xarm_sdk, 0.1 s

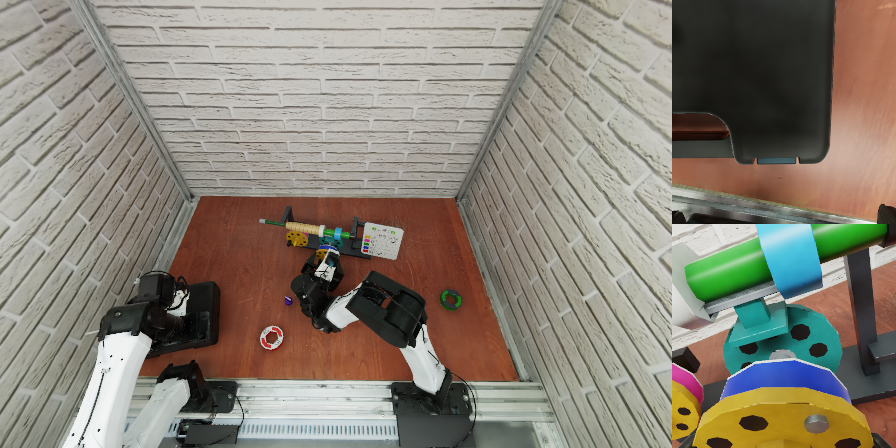R 368 -24 107, 97 -17 -15, -21 -92 -32, 76. L 127 325 129, 21 4 -98, 22 -98 0, 92. Camera -112 -58 881, 63 0 -78, 1 -100 0
right.set_servo_cartesian([368.0, -24.1, 107.0, -115.6, -69.3, -75.9])
right.set_gripper_position(694)
left.set_servo_cartesian([127.4, 324.8, 128.5, 179.8, -12.5, 12.5])
left.set_gripper_position(844)

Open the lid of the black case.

right.set_servo_cartesian([343.9, -21.0, 108.1, -119.0, -70.1, -73.3])
right.set_gripper_position(629)
left.set_servo_cartesian([132.8, 327.6, 125.3, 179.7, -13.4, 12.8])
left.set_gripper_position(850)
